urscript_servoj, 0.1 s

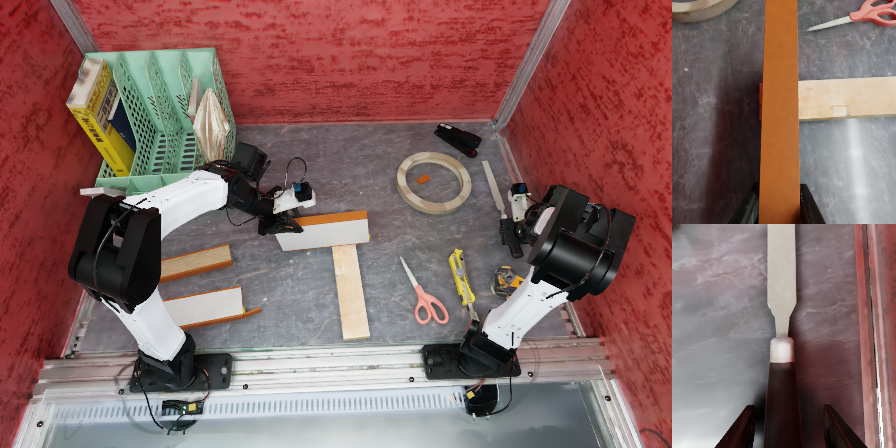R joints -35 100 44 -5 -12 -33, 322 -493 18, 51 -12 -85, 0 -99 14, 42. L joints -23 99 66 -35 39 58, 301 60 113, 0 -68 -73, -100 -2 1, 22. Camera -164 -1 848, 53 -3 -85, -4 -100 1
servoj([-0.6078, 1.7439, 0.7741, -0.0813, -0.2113, -0.5778]) # right
rq_move(136) # right
servoj([-0.3977, 1.7335, 1.1499, -0.6193, 0.6802, 1.0068]) # left
rq_move(193) # left

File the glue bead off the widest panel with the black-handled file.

servoj([-0.6062, 1.7487, 0.7716, -0.0881, -0.2125, -0.5766]) # right
rq_move(255) # right
rq_move(255) # left
